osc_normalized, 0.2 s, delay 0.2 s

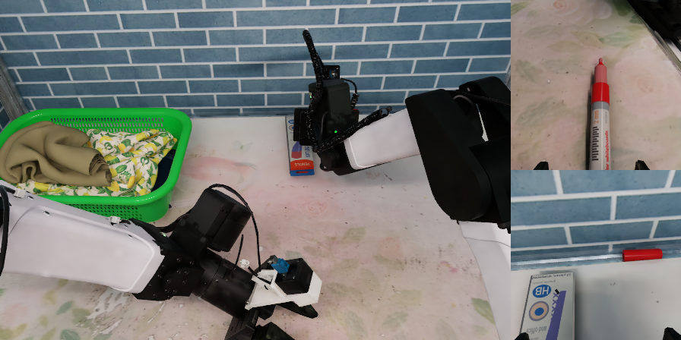R 617 -185 80, 92 -11 -38, -12 -99 -2, 79. L 185 -83 53, -31 -81 -50, -93 36 0, 51. Camera -65 -24 571, 74 -2 -67, -6 -100 -4

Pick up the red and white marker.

[0.106, -0.107, -0.025, 0.001, -0.015, 0.013, -0.70, 0.000, 0.000, 0.000, 0.000, 0.000, 0.000, -0.10]
